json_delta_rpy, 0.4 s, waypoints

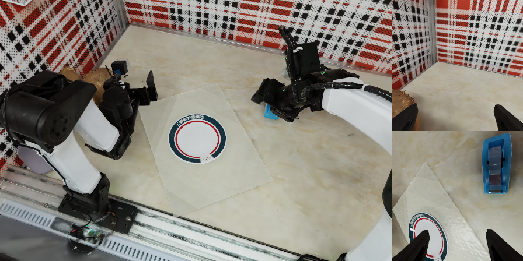R 383 -51 120, 36 40 -84, -1 -90 -43, 72. L 361 333 139, 97 26 -4, 26 -96 8, 93. Camera -125 -3 708, 52 16 -84, 29 -96 0

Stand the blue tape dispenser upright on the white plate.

{"right": {"position": {"x": 65.3, "y": -35.7, "z": -36.7}, "rotation": {"roll": -26.0, "pitch": -2.3, "yaw": 1.3}, "grip": 0.81}, "left": {"position": {"x": 0.0, "y": 0.0, "z": 0.1}}}
